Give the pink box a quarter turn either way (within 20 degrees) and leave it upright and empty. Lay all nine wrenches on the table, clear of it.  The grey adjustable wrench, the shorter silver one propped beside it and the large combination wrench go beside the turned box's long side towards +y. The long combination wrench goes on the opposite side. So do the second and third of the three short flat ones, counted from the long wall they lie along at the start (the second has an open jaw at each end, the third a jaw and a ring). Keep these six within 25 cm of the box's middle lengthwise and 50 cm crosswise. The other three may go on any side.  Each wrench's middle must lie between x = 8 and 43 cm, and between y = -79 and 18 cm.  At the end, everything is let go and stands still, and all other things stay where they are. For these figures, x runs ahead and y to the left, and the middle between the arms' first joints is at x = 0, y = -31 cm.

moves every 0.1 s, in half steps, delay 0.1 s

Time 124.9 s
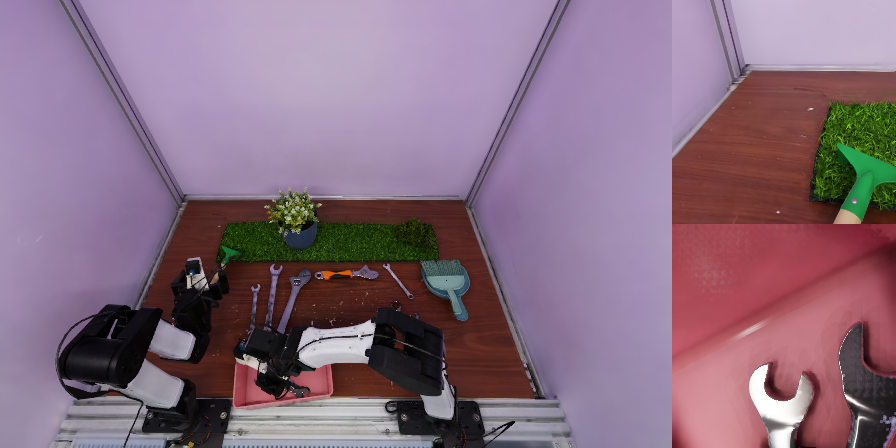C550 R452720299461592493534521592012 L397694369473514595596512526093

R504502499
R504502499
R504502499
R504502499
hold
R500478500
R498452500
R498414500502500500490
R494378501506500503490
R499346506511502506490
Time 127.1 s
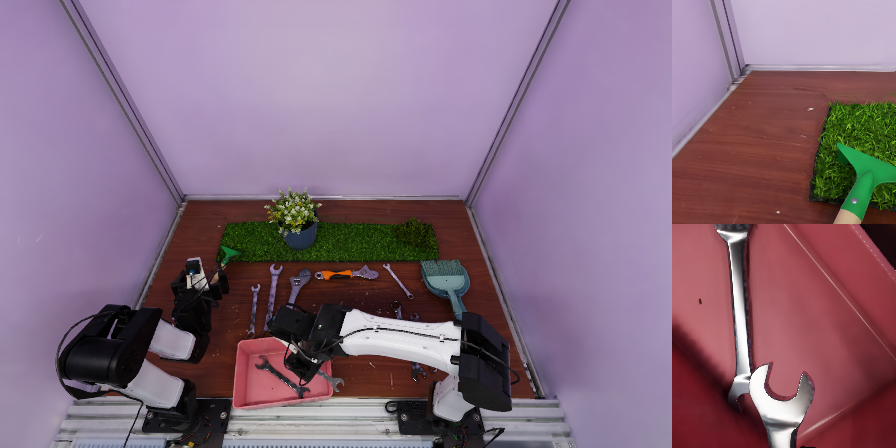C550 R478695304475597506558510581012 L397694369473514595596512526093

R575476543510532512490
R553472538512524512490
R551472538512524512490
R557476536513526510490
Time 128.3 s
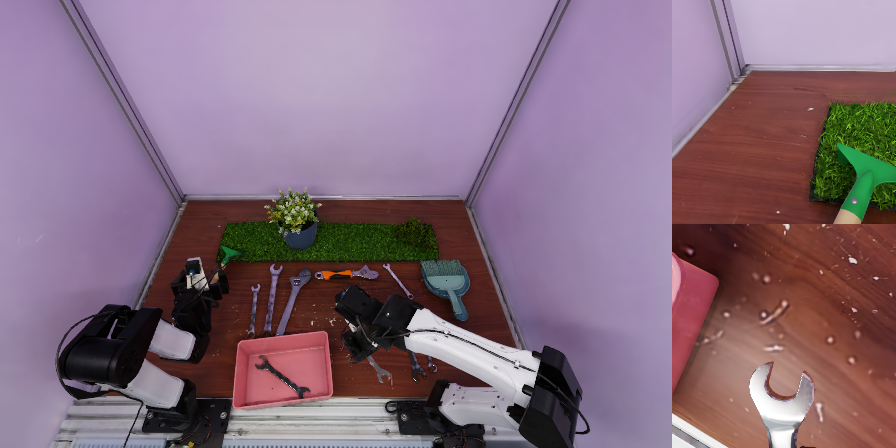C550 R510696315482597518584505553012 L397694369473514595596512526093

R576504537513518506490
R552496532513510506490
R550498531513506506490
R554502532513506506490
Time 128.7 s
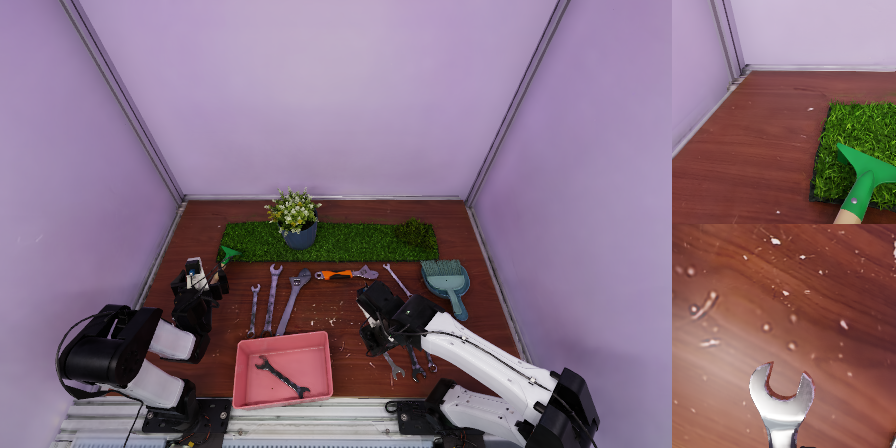C550 R521698318486597521589504545012 L397694369473514595596512526093

R572510536513510506490
R546500531515504508490
R542500532515502506490
R548502535517502507490
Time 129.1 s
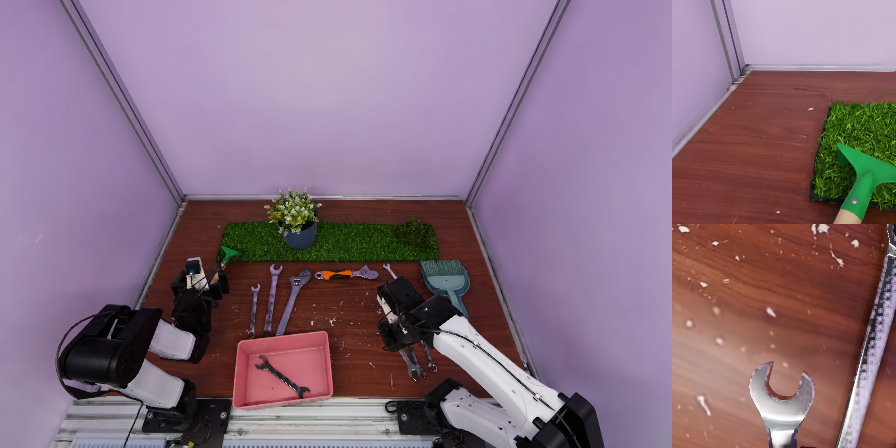C550 R533701321490597522593502536012 L397694369473514595596512526093

R565508542517506507490
R546502535517502507490
R541500538519498507490
R546502543519498507490
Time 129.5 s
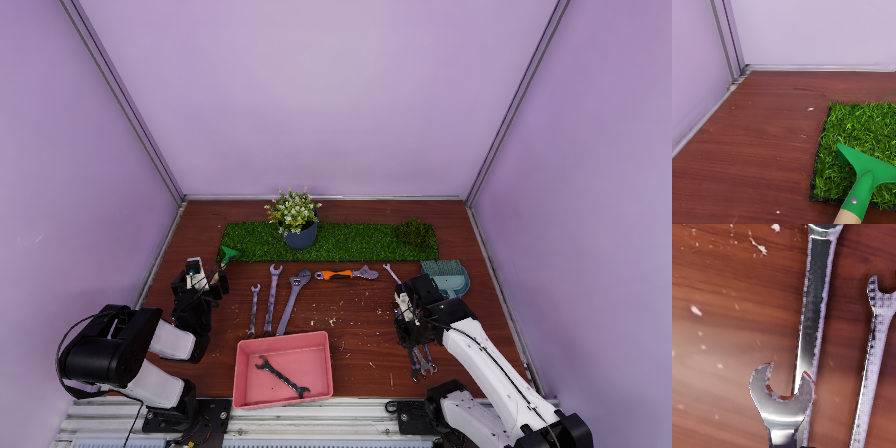C550 R543705324492597522596502529012 L397694369473514595596512526093

R566508548520504505490
R545502541520500503490
R542504542520496501490
R550508546520498501490
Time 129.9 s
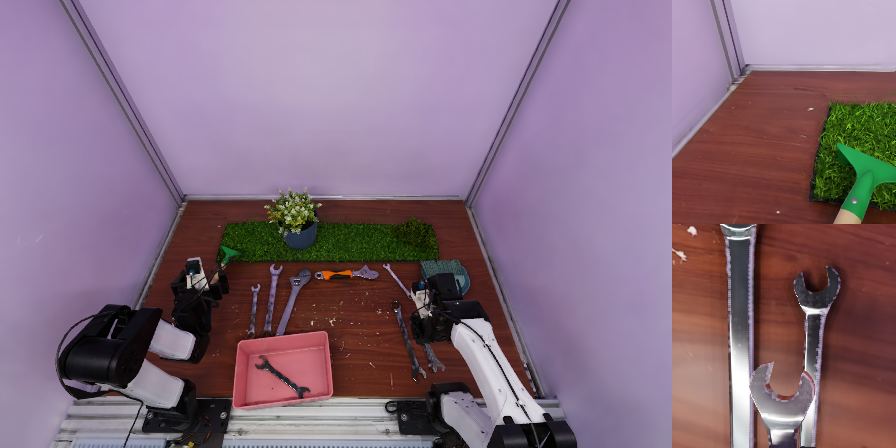C550 R552708327493597523598502522012 L397694369473514595596512526093

R568512548520504501490
R550506544518500499490
R533512541520496499490
R523518540520494499490
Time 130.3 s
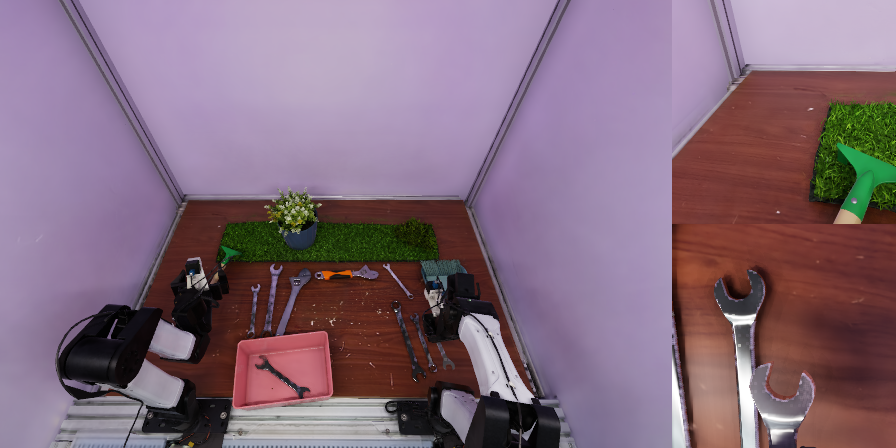C550 R562712330494597524599502516012 L397694369473514595596512526093

R523526536520496499490
R522520533520496499490
R515512536522496499490
R509506536522496499490
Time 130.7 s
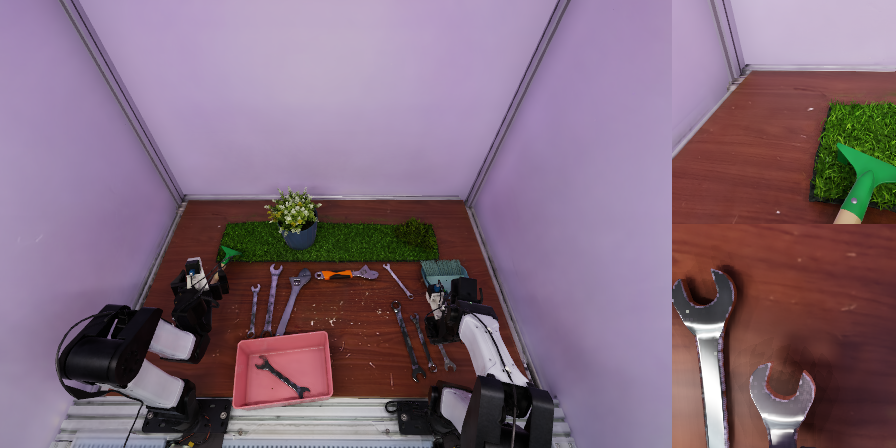C550 R564718330494597524599503515012 L397694369473514595596512526093

R505504533520496499490
R504504529518496499490
R504504527518496499490
R504504527516496498490
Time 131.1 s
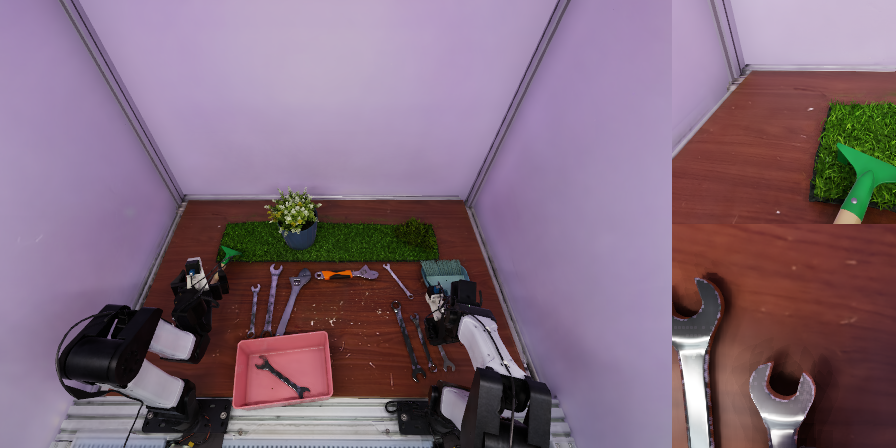C550 R564721331494597525599502516012 L397694369473514595596512526093

R505504525516496498490
R505504521514496498490
R504502515512498498490
R505502511508498499490
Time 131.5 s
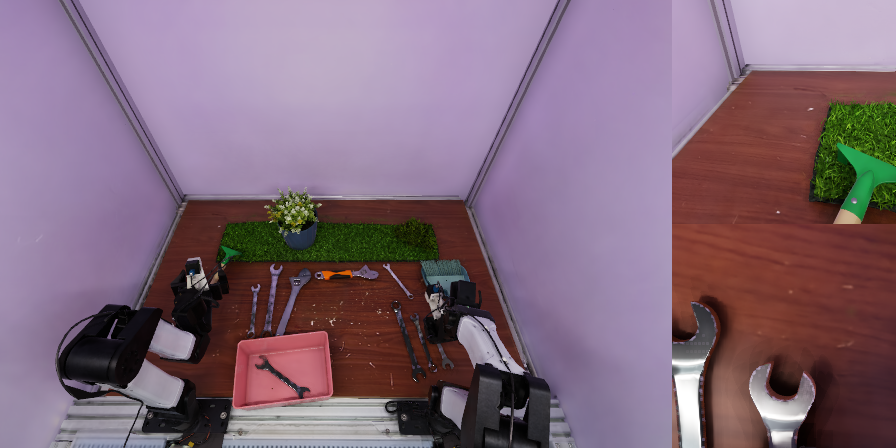C550 R564721333493595529599502516012 L397694369473514595596512526093

R505500507508498499490
R503500507506498499490
R503500505506498499490
R503500505506498499490
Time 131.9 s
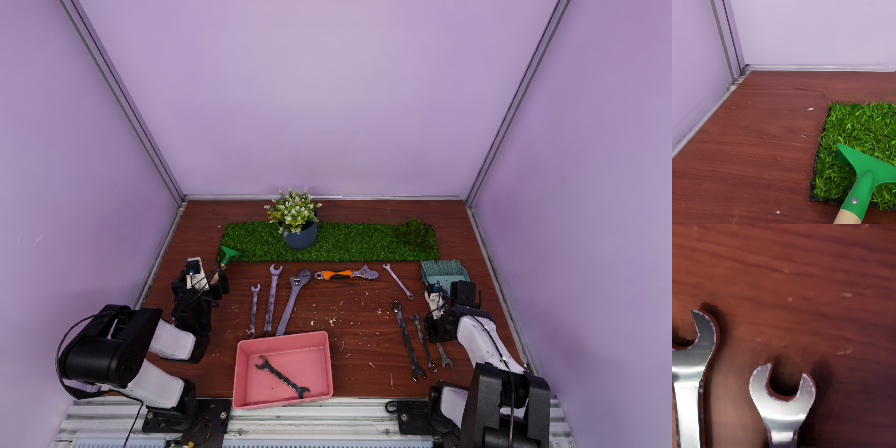C550 R564721333493595530599502516012 L397694369473514595596512526093

R504500503506498499490
hold
hold
hold
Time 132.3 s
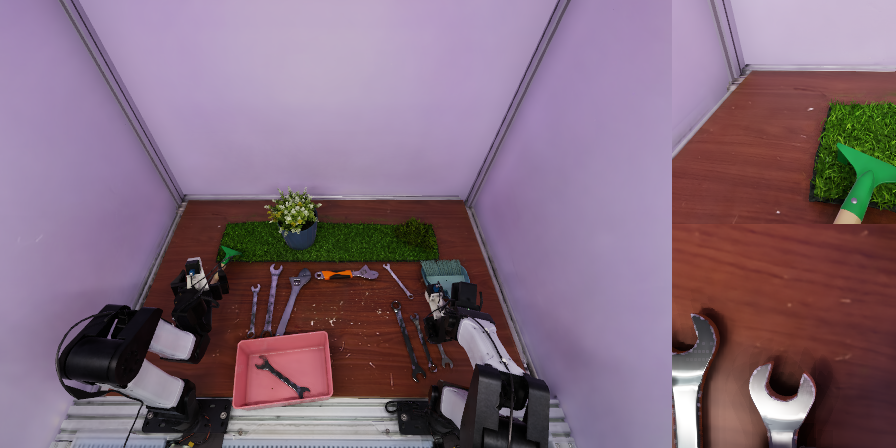C550 R564722334493594532598502518012 L397694369473514595596512526093

hold
hold
R502498500500502498515
R502498500500502498515
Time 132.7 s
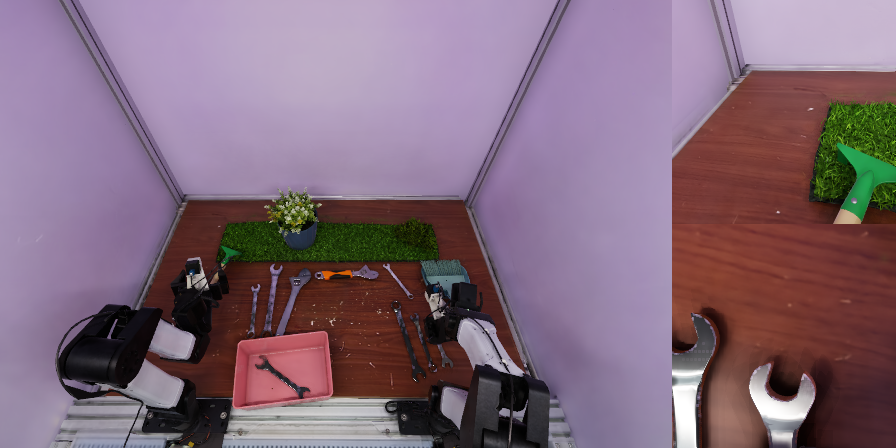C550 R564722334493594532598501518013 L397694369473514595596512526093

R502498500500502500513
R501494506
R501494508
R501494508
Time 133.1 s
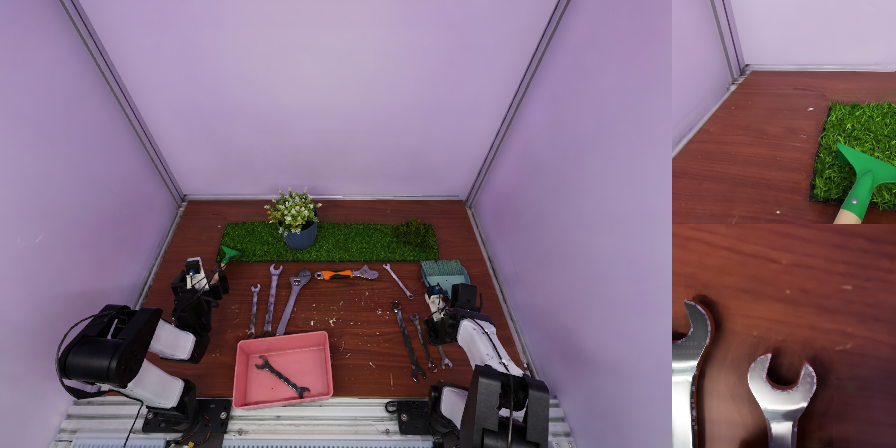C550 R565722333494595531598501517026 L397694369473514595596512526093

R491464507502498500500
R481436503500496502500
R458426496500488502500
R437434485498482502500
R422454467490480501500
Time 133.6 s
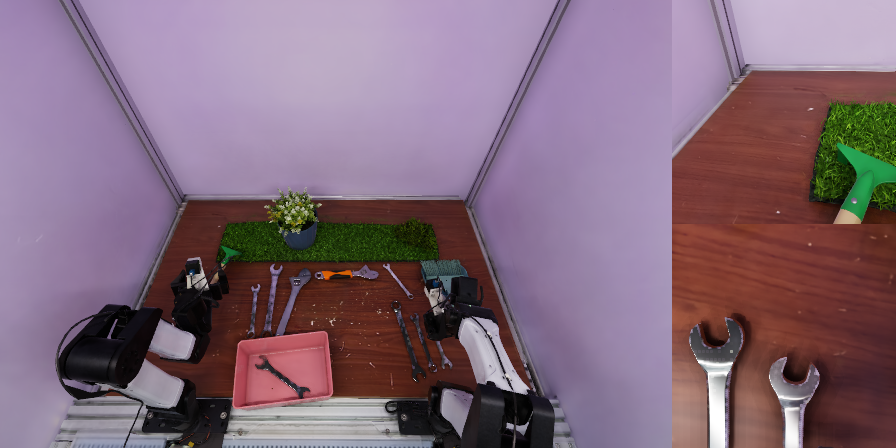C550 R560712334492594534597500523026 L397694369473514595596512526093

R448474468488488500500
R451472473490492501500
R447468474492490499500
R429460474494484499500
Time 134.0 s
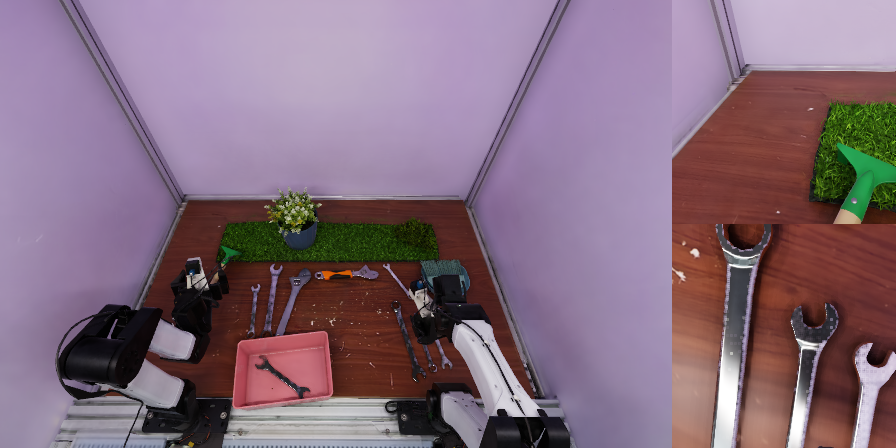C550 R550709329489596527594501533026 L397694369473514595596512526093

R448466482498490500500
R452466481498492500500
R447466478496490497500
R429456476498484498500
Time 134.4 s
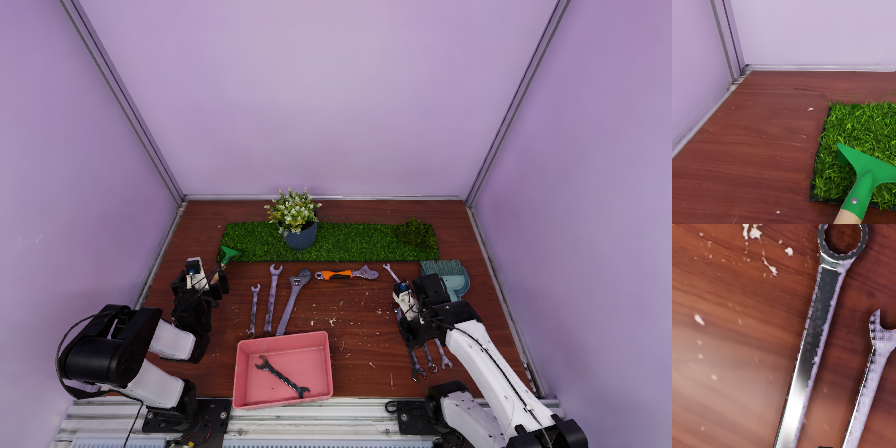C550 R540704325486596525590502544026 L397694369473514595596512526093

R447464486498492498500
R452468485496494497500
R448472482495492495500
R431462476496484497500
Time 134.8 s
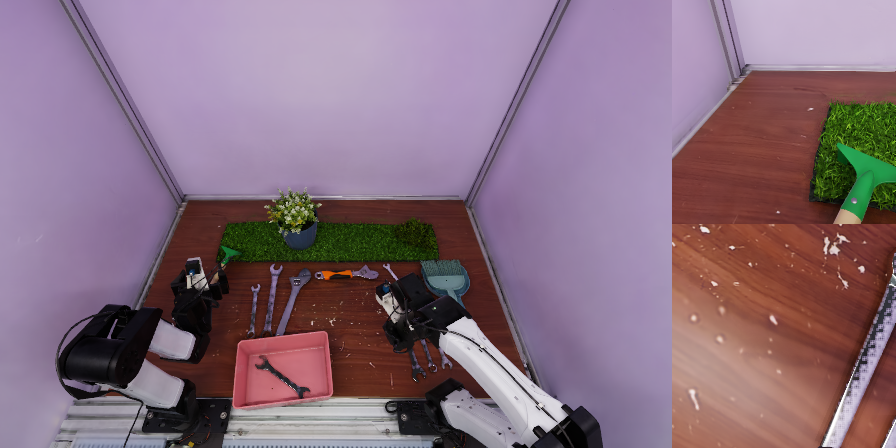C550 R530699322484596522585502553026 L397694369473514595596512526093

R447470486498492498500
R449472487498494498500
R442476482498492498500
R424472477498486498500
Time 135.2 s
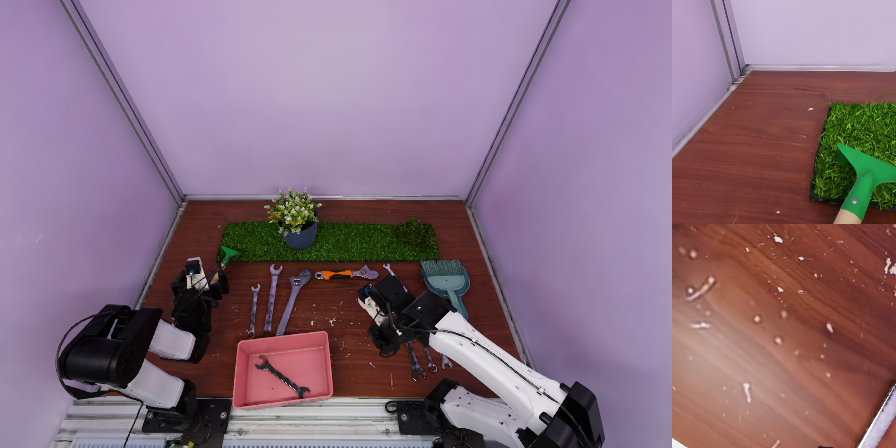C550 R521695318483597519580502560026 L397694369473514595596512526093

R443476486500490498500
R443482488500494498500
R436486485500492498500
R418486478500488498500
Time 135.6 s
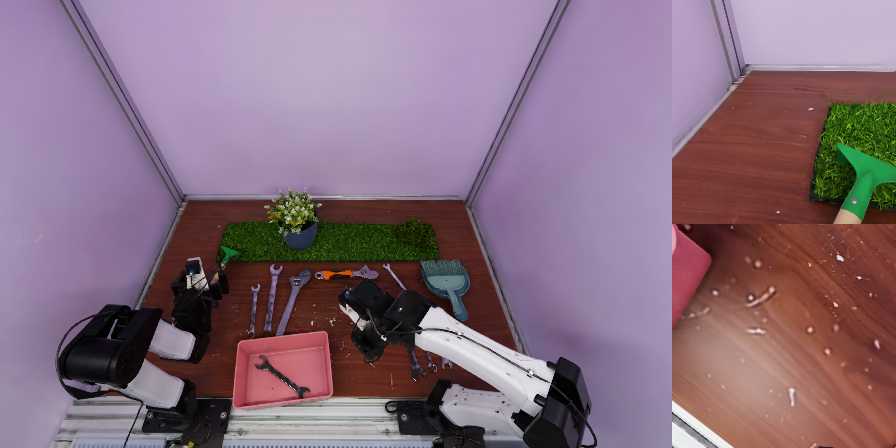C550 R511692314482597516574502567026 L397694369473514595596512526093

R435488487500492500500
R437490489502494500500
R429492486502492500500
R410492479502488500500
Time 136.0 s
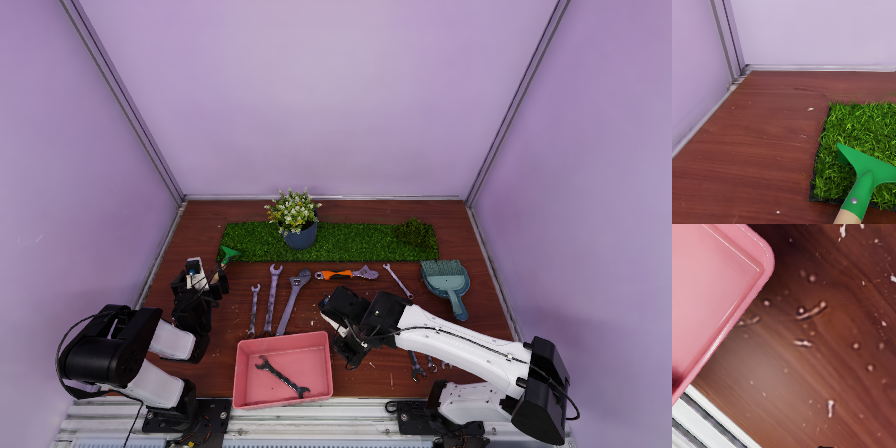C550 R501691310483598513569502572026 L397694369473514595596512526093

R427494486502490502500
R429494488503492505500
R423492485503490505500
R404492478502486502500
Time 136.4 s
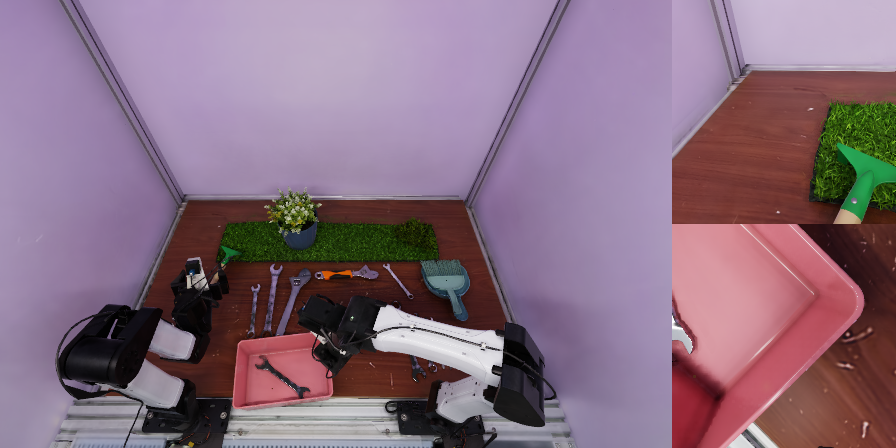C550 R491691307483598511564502577026 L397694369473514595596512526093

R423496485502490502500
R425500485502492502500
R426500481502490502500
R407500475502486502500
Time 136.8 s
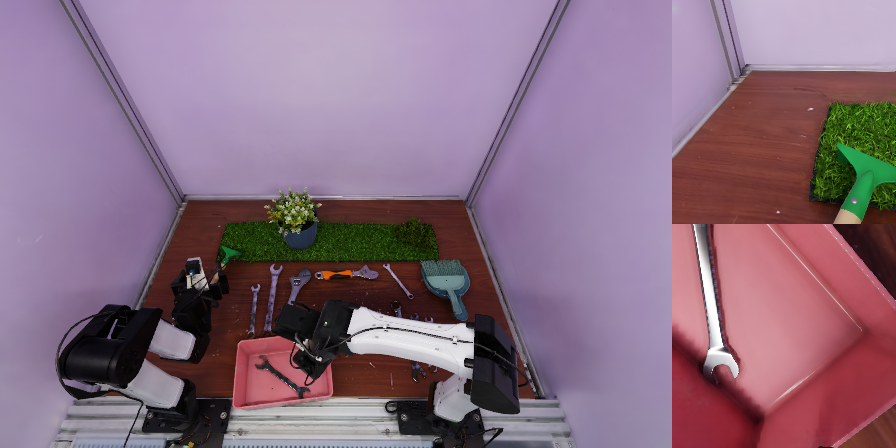C550 R480691304482598510559503581026 L397694369473514595596512526093

R428502480502488502500
R437524485500492502500
R441542490500492502500
R431554488500492502500
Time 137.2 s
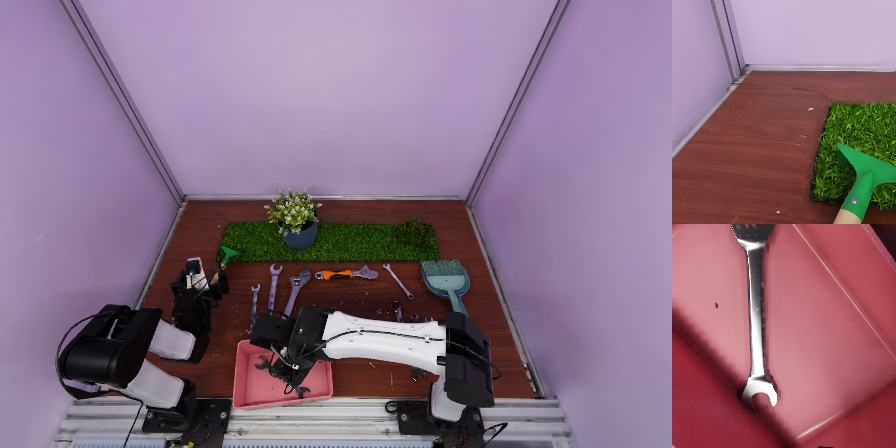C550 R471694301482598509554503584026 L397694369473514595596512526093

R437544489500492502500
R449538493501494506500
R458532498501496508500
R466534499501496508500
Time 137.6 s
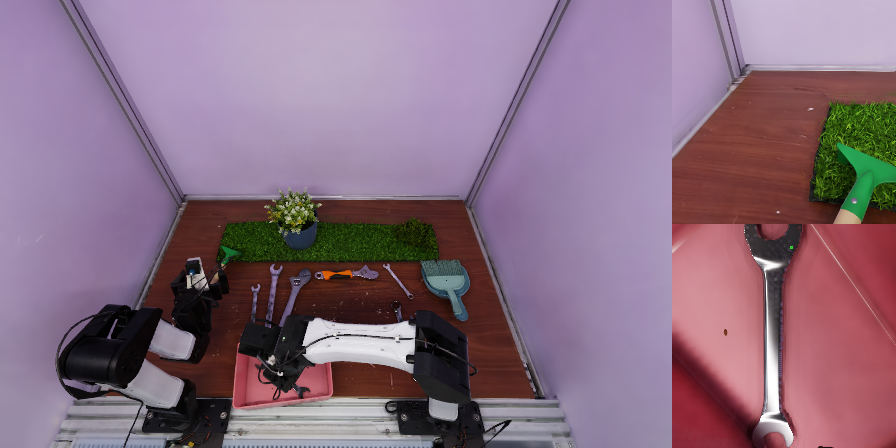C550 R465700301482598508552503585026 L397694369473514595596512526093

R474544496
R482548495
R484544496
R486538496
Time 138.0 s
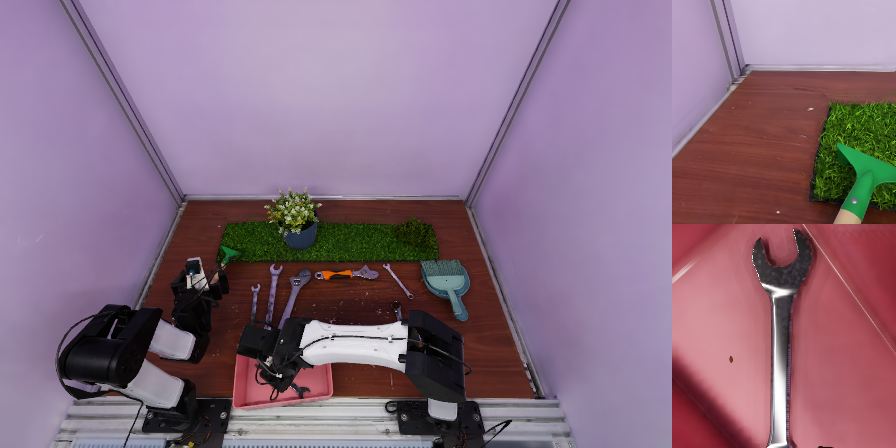C550 R463705301480598508552503585026 L397694369473514595596512526093

R487536494
R489536494
R489538494
R493534495
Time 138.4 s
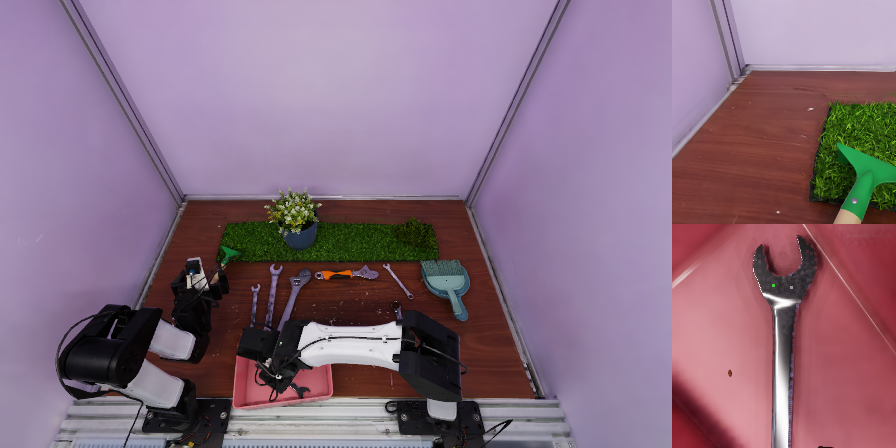C550 R462707301479597509552504585026 L397694369473514595596512526093

R493528495
R495522493
R495520493
R497520493
